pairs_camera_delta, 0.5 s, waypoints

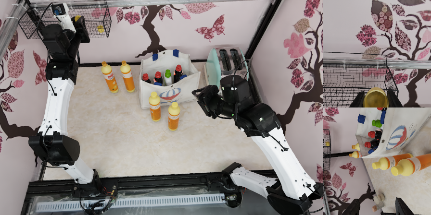R 132 -37 711, -51 -25 82, 48 71 52, 46. L -315 -331 736, 2 -89 46, 100 -2 -9, 27. Camera 962, -2 -50 -87

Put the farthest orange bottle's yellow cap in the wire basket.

R: position x=+53 y=+6 z=-4 rotation rx=-18.4 ry=+6.2 rz=+28.5 grip=+1 | L: position x=-17 y=-40 z=+35 rotation rx=-3.2 ry=-5.2 rz=-1.2 grip=-27
